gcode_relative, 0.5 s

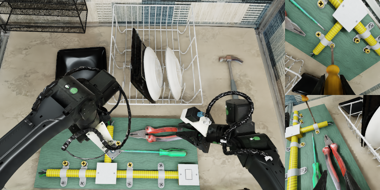R 229 -152 144, 28 80 -54, 92 -38 -9, 30. L 219 114 188, -1 0 -100, -64 77 0, 24. Camera 14 -6 881, 42 -3 -91, -3 -100 2

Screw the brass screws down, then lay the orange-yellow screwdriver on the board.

T1 G91 G1 X0.0 Y0.0 Z0.0 A0.0 B0.0 C0.0 S29.6
T2 G91 G1 X-4.8 Y4.6 Z24.6 A-3.3 B-2.4 C6.3 S0.0
